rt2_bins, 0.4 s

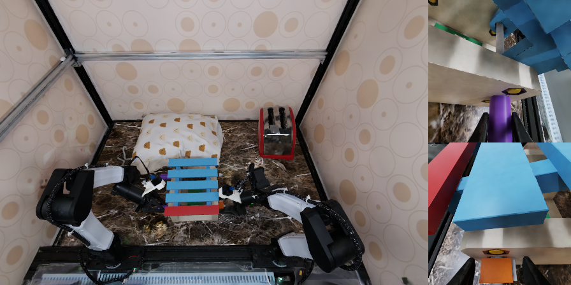R 173 -91 93, -3 87 -49, 100 3 0, 55. L 166 146 87, -26 -84 -47, -86 -2 51, 24. Camera -151 -56 866, 64 -1 -76, -1 -100 0

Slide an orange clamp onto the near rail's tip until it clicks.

0 128 120 128 128 128 128 106 128 128 128 128 128 128 196
